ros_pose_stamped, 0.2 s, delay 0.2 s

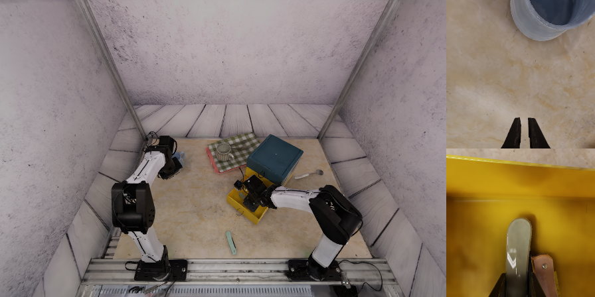R 297 -69 30, 38 21 -90, 75 -65 17, 23. L 389 303 127, 25 0 -97, 58 -80 15, 6. Camera -129 57 903, 66 0 -75, 0 -100 0
right_pose: {position: {x: 0.2969, y: -0.0685, z: 0.0305}, orientation: {x: -0.880, y: -0.421, z: -0.222, w: 0.011}}
right_gripper: {position: 0.0228}
left_pose: {position: {x: 0.3889, y: 0.3025, z: 0.1274}, orientation: {x: 0.942, y: 0.311, z: 0.122, w: 0.038}}
left_gripper: {position: 0.0061}

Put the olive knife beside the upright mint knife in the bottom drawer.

right_pose: {position: {x: 0.2953, y: -0.0634, z: 0.0304}, orientation: {x: -0.876, y: -0.424, z: -0.229, w: 0.032}}
right_gripper: {position: 0.0000}
left_gripper: {position: 0.0062}
